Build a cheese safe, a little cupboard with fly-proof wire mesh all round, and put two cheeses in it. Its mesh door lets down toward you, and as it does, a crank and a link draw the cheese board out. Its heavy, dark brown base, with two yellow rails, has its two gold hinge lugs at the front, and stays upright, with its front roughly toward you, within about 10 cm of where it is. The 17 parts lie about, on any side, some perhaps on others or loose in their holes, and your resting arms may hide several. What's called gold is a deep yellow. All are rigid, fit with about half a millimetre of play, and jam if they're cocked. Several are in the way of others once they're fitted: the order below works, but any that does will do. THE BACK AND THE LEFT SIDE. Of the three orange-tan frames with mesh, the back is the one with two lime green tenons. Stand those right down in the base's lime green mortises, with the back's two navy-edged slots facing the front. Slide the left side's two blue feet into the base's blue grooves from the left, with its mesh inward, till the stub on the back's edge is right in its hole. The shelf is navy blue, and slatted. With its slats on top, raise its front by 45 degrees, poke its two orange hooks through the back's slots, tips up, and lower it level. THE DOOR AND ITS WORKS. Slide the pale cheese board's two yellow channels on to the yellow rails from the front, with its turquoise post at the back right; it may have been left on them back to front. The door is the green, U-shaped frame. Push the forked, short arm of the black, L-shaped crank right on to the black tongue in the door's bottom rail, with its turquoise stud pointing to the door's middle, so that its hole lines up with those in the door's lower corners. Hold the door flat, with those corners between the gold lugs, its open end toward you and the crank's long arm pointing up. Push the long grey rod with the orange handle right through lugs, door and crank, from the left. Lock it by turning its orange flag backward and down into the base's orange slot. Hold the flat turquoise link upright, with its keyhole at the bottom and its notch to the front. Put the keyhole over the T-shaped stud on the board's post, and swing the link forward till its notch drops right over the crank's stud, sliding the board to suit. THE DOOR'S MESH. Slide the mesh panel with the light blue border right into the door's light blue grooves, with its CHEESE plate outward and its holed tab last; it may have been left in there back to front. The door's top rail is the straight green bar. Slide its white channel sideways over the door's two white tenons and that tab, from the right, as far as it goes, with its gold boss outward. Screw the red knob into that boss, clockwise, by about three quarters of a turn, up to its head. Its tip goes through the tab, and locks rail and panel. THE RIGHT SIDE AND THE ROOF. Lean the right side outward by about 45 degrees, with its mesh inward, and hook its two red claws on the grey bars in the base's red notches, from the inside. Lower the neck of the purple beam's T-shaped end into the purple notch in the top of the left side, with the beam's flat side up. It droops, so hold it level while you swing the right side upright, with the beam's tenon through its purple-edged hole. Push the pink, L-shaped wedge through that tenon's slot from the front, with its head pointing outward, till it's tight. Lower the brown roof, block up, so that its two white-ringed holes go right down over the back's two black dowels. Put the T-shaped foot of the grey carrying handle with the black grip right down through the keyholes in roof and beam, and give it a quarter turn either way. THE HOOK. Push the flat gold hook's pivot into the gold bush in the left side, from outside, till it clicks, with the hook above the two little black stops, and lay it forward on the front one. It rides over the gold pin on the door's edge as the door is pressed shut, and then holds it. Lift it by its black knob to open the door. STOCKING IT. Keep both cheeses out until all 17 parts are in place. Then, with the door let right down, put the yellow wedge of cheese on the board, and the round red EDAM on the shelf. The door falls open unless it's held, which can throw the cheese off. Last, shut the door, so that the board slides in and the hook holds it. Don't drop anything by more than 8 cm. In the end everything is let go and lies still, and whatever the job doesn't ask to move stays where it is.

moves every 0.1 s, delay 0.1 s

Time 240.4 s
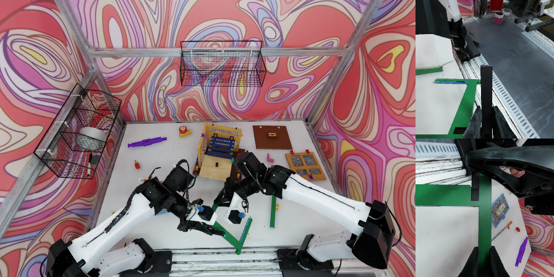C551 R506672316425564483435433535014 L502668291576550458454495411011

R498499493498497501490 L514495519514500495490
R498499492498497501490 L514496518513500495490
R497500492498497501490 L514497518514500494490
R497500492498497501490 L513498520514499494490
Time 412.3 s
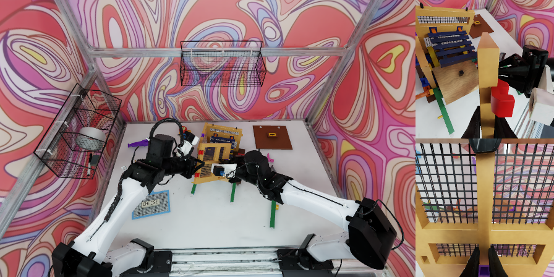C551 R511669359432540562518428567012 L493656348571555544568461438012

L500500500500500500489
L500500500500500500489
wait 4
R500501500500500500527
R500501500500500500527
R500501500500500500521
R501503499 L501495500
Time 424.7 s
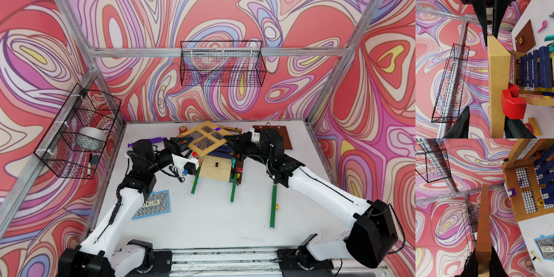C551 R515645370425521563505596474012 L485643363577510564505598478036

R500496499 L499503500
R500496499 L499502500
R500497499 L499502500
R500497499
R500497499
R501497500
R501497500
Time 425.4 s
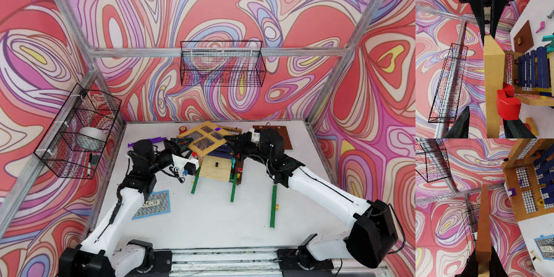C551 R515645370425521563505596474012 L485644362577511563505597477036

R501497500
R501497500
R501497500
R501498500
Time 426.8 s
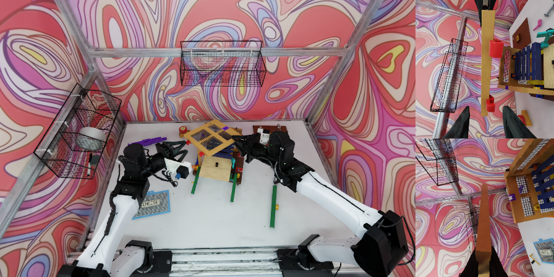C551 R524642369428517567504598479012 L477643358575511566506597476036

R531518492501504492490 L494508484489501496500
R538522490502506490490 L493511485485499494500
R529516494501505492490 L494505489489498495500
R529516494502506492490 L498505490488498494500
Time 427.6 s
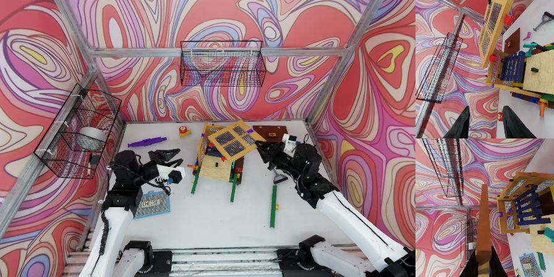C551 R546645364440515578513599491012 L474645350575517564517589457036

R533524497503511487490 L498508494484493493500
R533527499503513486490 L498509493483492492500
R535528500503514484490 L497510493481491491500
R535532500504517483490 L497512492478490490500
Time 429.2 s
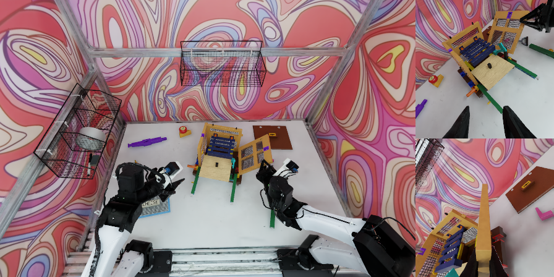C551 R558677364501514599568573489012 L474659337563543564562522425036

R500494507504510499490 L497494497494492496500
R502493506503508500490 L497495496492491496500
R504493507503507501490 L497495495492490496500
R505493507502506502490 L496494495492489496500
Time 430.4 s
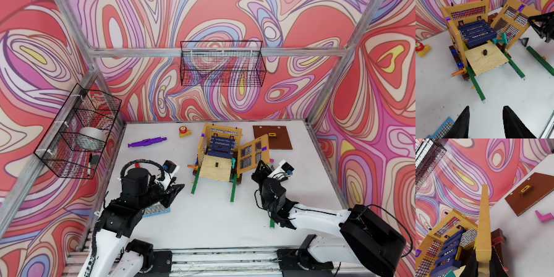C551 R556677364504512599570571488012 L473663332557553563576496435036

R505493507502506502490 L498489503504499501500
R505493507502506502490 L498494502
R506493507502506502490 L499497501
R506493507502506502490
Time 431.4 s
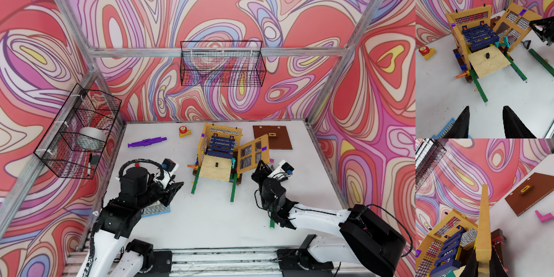C551 R556677364505511599569571488012 L473660333556551566577498436036

R503506507502506502490
R503508506501504502490
R502511505500503501490
R502514505499503501490
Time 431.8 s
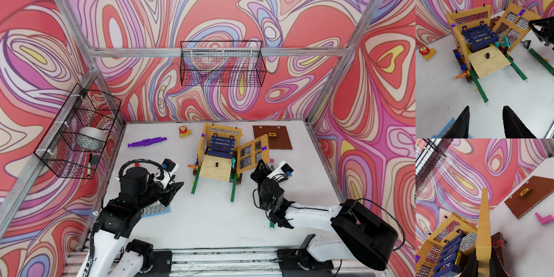C551 R556677365509508599568572488012 L473660333556551566577499436036

R501516505
R501517505
R500517505
R500516505497501499490
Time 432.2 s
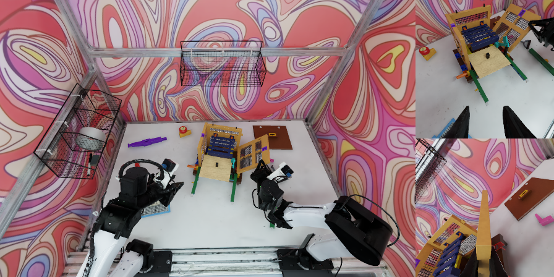C551 R557678365511506599567574488012 L473660333556551566577499436036

R499516504496500499490
R499516504496500499490
R499516504496499499490
R499516504496499499490
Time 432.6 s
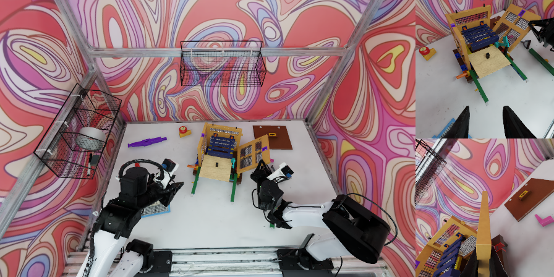C551 R557678365512505599566574488012 L473660333556551566577499436036

R499515504495499498490
R498515504495499498490
R498515504495499498490
R499513504498502498490
R499512504500504498490
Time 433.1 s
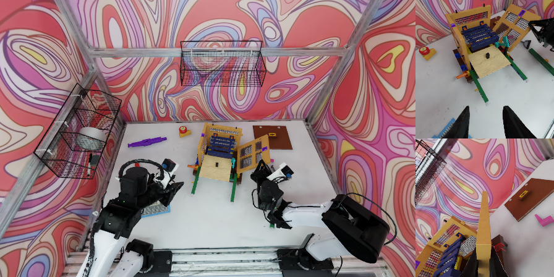C551 R557678365512505599566574488012 L473660333556551566577499436036

R499510504502506498490
R500507505503507497490
R501506506502505498490
R501506506500504498490
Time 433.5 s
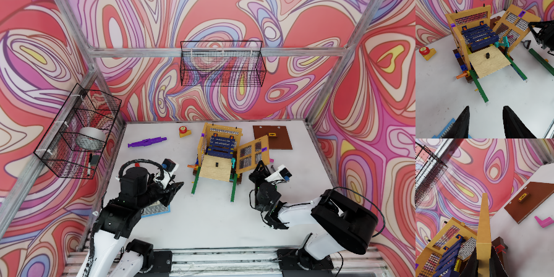C551 R556678364516500599566574489012 L473660333556551566577499436036

R502508507499503499490
R501511507
R501512507
R501513506
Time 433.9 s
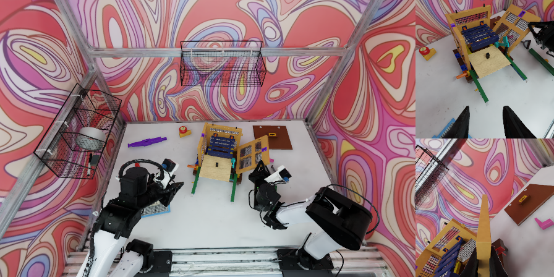C551 R557678365518499598566574489012 L473660333556551566577499436036

R500514506497501498490
R500514506497501498490
R500514506497501498490
R499514506496500498490
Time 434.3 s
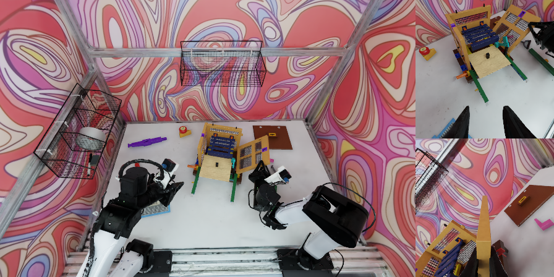C551 R557679365519498598565575489012 L473660333556551566577499436036

R499514506496500497490
R499514506496500497490
R499514506496500497490
R499514506496500497490
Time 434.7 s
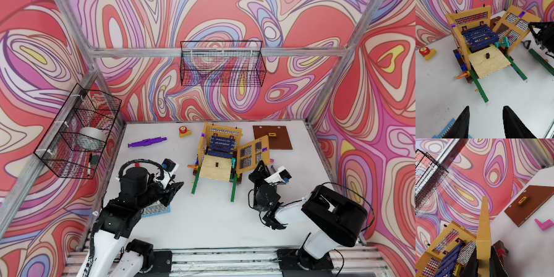C551 R557679365519498598565575489012 L473660333556551566577499436036

R499514506496500497490
R499514506496500497490
R499512506497502497490
R500509506499504497490
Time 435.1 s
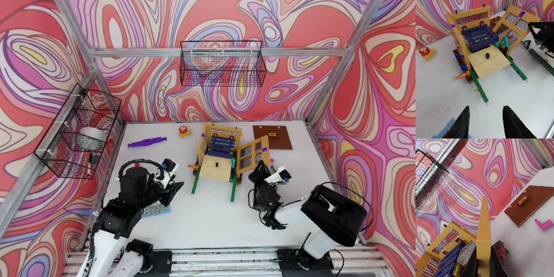C551 R557679365519498598565575489012 L473660333556551566577499436036

R500507506501505497490
R501504507502507496490
R501504507501506497490
R501503508500505498490
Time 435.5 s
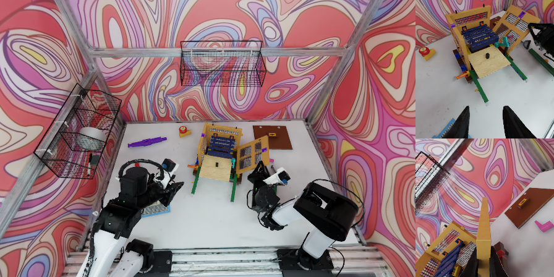C551 R557679364521495598566574490012 L473660333556551566577499436036

R502506508499504499490
R502509508499504499490
R502511508499503500490
R502512508499503499490
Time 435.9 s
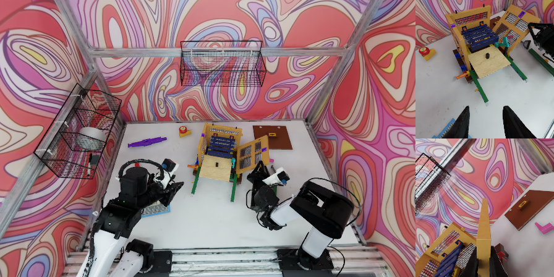C551 R557679364522493597567574490012 L473660333556551566577499436036

R501512507498503499490
R501512507498503498490
R501512508497502498490
R501512508497502498490
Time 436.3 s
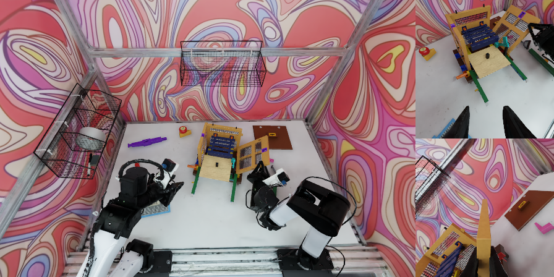C551 R557679364524493597565575490012 L473660333556551566577499436036

R501512508497502498490
R501512508497502498490
R501512508497502498490
R501512508497502498490
R501512508497502498490
R501512508497502498490
R501507508499504497490
R501502508498507497490
R501502508498506498490
R502504508499505498490
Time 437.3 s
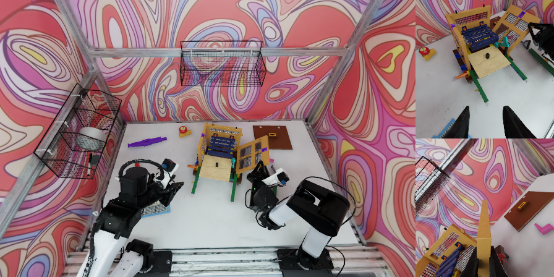C551 R556678364525493597566574489012 L473660333556551566577499436036

R503506507499504499490
R503506507499504499490
R503506507499504499490
R503506507499503499490
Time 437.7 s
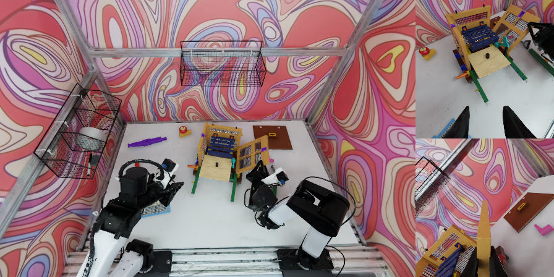C551 R556678365526492596567574488012 L473660333556551566577499436036

R503507507499503500490
R503507507499503500490
R503507507499503500490
R508496498496503500490 L500499501505502502500
R513486489494503501490 L501497502509504504500
R517480483492502501490 L502497502512506506500
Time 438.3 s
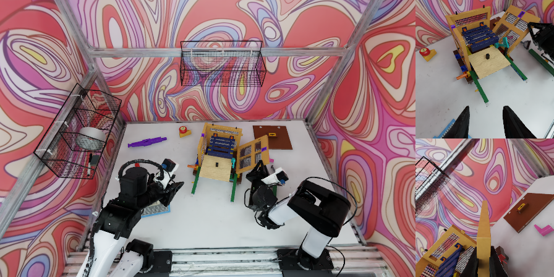C551 R557676364526493596566574488012 L473659333556550566576501435036

R526489483491499501490 L502501503513507507500
R532509488487495498490 L503504503513508509500
R529523493485493495490 L503505503512508509500
R521522498487488498490 L504502504515509510500
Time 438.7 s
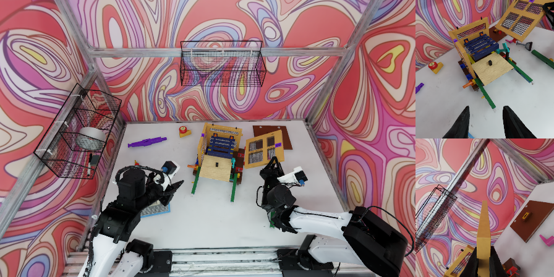C551 R570661358529493595555583489012 L473657334557543570571516432036

R510519500490482502490 L504502504517509511500
R497517502491478505490 L504501503519510512500
R488515502492476508490 L505500504521510512500
R474514503491475509490 L505499504522510513500
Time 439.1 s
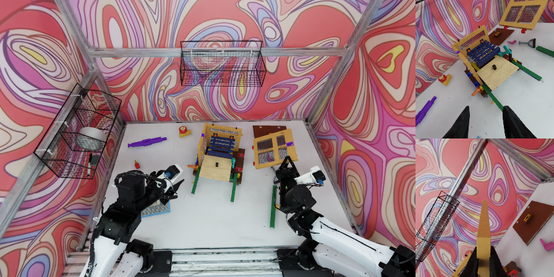C551 R576658356520492598550587497012 L474655335559537572564532431036

R467511504491475511490 L505499504522509513500
R458505503491476513490 L505498504522509514500
R453496502493476515490 L505498504522508514500
R451490500494479516490 L505499505521507513500
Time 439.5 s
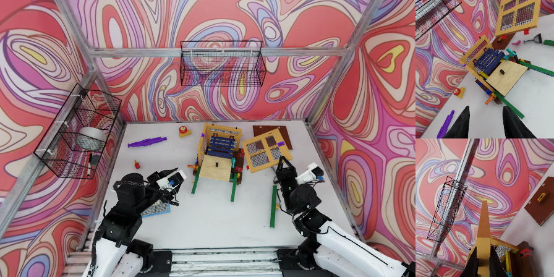C551 R569657356499496600539592504012 L475653336561528574553555435036

R448490500494480515490 L505500504520507512500
R455494501494485512490 L504501504517505510500
R456497502493487511490 L503501503516505510500
R456496502494489510490 L503501503515504509500
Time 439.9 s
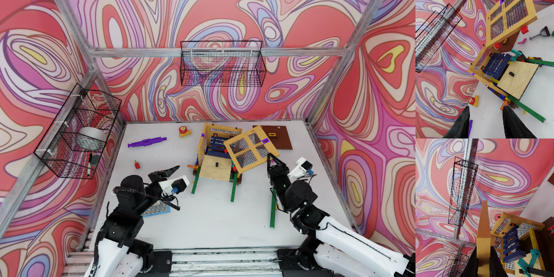C551 R555651355480496598525596509012 L476651337563520575543571445036

R455493502495489510490 L503502502514504509500
R455491502495491510490 L503502503514503509500
R455488502496492511490 L503502503515503510500
R456487502497493511490 L503503503515503510500
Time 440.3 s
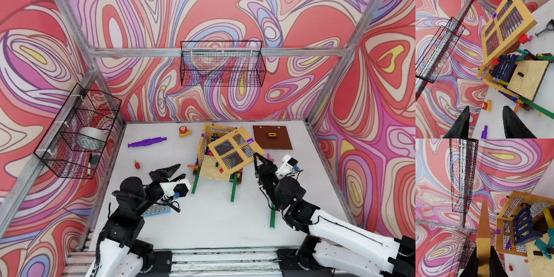C551 R541650355468498595517598507012 L476649338564514576535582455036

R460489504498495510490 L503503503514503509500
R466492505498497508490 L503504502512503508500
R471493505498498507490 L503504502510502507500
R476493504498499506490 L502505502508501506500
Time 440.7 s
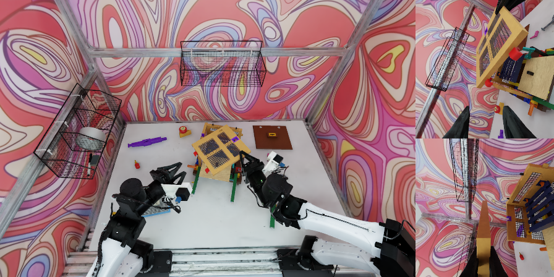C551 R528647355461497592509599507012 L477648339565508576527590467036

R480494504498500505490 L502507502506501505500
R483496504498500504490 L501508502504501505500
R488499504498501503490 L502507502509501507500
R493502504498501502490 L503506503514501510500
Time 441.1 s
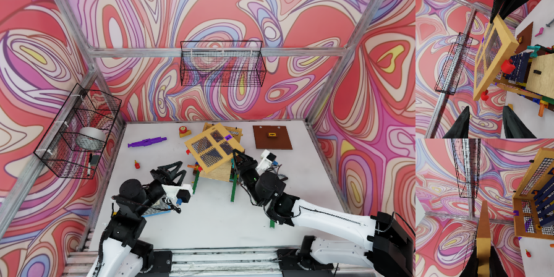C551 R522644355459496591506600507012 L477646339566504575522594475036

R495502504498501502490 L503505504518501512500
R496502504498501501490 L504503505520501513500
R496502504 L504501505521500513500
R496503504 L504501505522500513500
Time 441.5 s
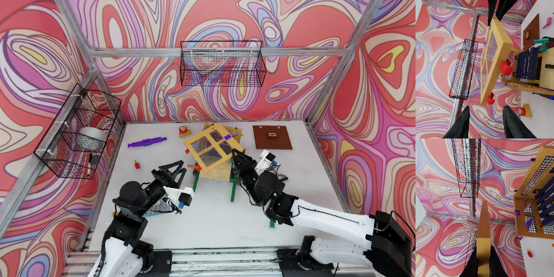C551 R522644355460495591505600507012 L478645340566498575512599492036

R496503503 L503503504515500510500
R498504502 L502504503509499506500
R499503501 L501506502504499504500
R499502500 L500509502
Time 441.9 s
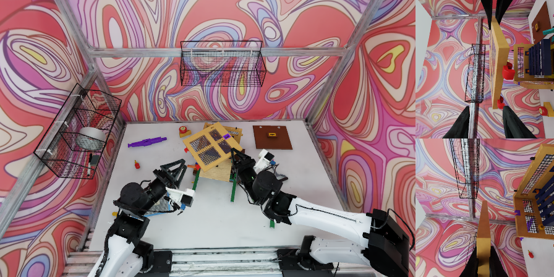C551 R521644356460496592504600506012 L479643340567491573504600509036

R499502500 L499512503
R499502500 L499513504497499501500
R499503500 L499512503497499501500
R499503499 L500508503
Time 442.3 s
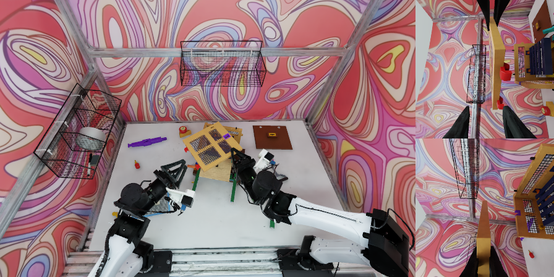C551 R521644356461496592504600506012 L479644340567491573502599510036

R500502499 L500504502
L499502501
hold
hold
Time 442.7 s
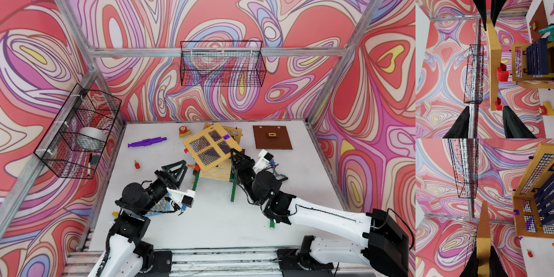C551 R521645356460497592504600505012 L479645341568492573502600509036

hold
L506504511499501498500
L512507519498501497500
L515509524498501497500
L511502516499501496500
L508490512503500496500
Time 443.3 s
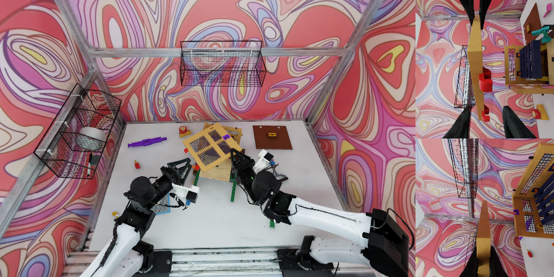C551 R521645356460497592504600505012 L483651347569498573501600502036

L507483509505500496500
L509484510504500496500
L508483510503499496500
L507481509503499496500
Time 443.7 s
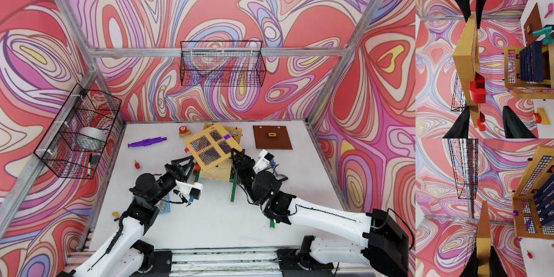C551 R522645356462497593505600505012 L485652350569496572502600503036

R497499498 L505483506503499497500
R495499497500496501490 L505483505503500497500
R494499497500496501490 L506483506503500497500
R493499496500496501490 L508482508503500497500
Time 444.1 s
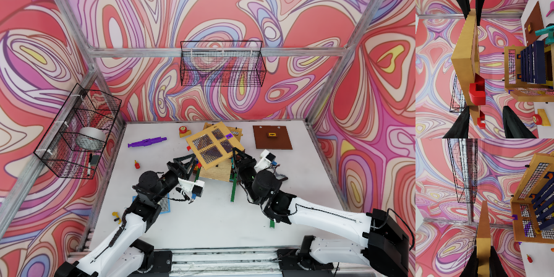C551 R523645357465497594505600505012 L487652352568496573502600503036

R492499495500495500490 L507483507503500497500
R491499495500494500490 L505483504503500497500
R489500494500494500490 L504484502503500497500
R488500494500493499490 L503486502502500498500
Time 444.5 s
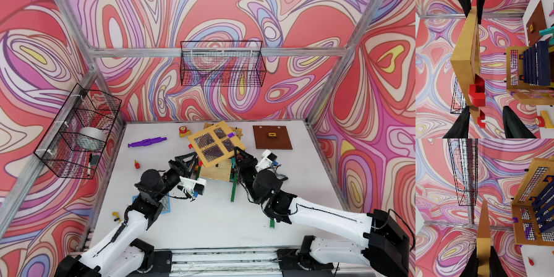C551 R524645358467497594504600505012 L488651353568495573503600504036

R489501494500494499490 L503486502
R489501494500494499490 L503487502
R489501494500494499490 L503487502
R489501494500494499490 L503487502
R489501495500494499490 L503486502
R489502495500494498490 L503488502
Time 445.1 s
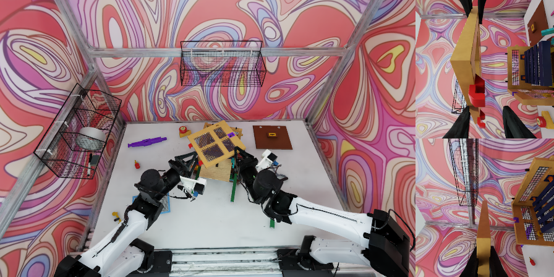C551 R525644358467496594502600505012 L488650353568494573503600505036

R488504495500494498490 L502491502
R488504495499494497490 L502492502
R488505495499494497490 L502492502
R488505495499494497490 L502493502500500498463
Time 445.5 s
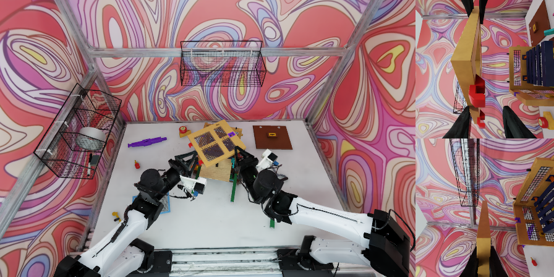C551 R525644358467495594502600505012 L488650353568494573503600505036

R488505495499494497490 L502493502500500498463
R488502495500493499490 L502497502499500499485
R488501495500493499490 L503499501
R488501495500493499490 L503499501
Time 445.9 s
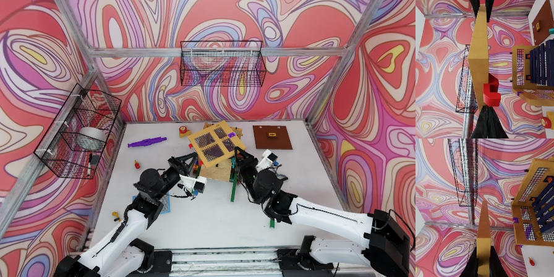C551 R525644358467497594503600505012 L488648353568492573504600507000

R488501495500493499490 L503499501
R487502494500493499490 L503499501
R487501494500493499490 L503498501
R488501495500493499490 L503498501
R488501495500493499490 L503498501
R488502494500493499490 L503498501
R487502494500493499490 L503499501
R487502494500493499490 L503499500
R487501494500493499490 L503499500
R487502494500493499490 L497500496
R487501494500493499490 L493500493
R487502494500493499490 L490501490
R489502495500494499490 L493502491
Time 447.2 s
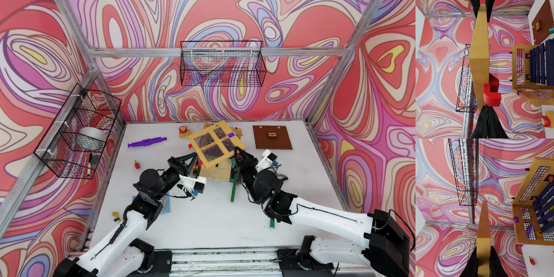C551 R524644357466496594503600505012 L487647353567492574504600507000

R492504497500496498490 L493504492
R495504498499498498490 L494506493
R496504499 L493506493
R498504500 L493506493
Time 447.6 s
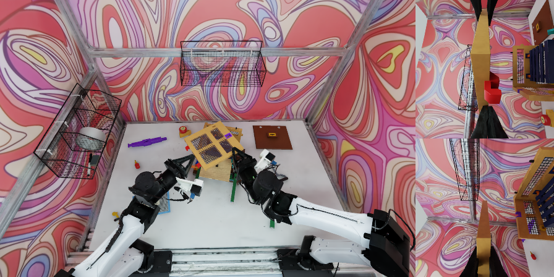C551 R522644356462495592502600506012 L485647350568492573504600507000

R500504502 L492507493
R501504502 L493507494
R503504503 L495506496498500500540
R505503504500503499490 L497505498498500500540
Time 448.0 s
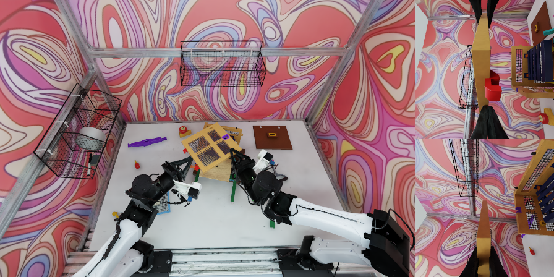C551 R520644355459497591503600505012 L484647348568492572504600507007

R506500505500504500490 L498506499498500500540
R507493504501504503490 L499506500498500500526
R507492504502504504490 L499506500498500500518
R507490504502504505490 L499507500497500500506
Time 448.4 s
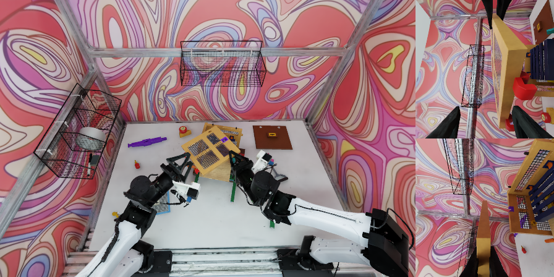C551 R519647355457500590508600504012 L483646347568490573505600509061

R511491506502506504490 L499506500
R513494507501507503490 L499505500
R512496506501507502490 L500503500
R510497505500506501490
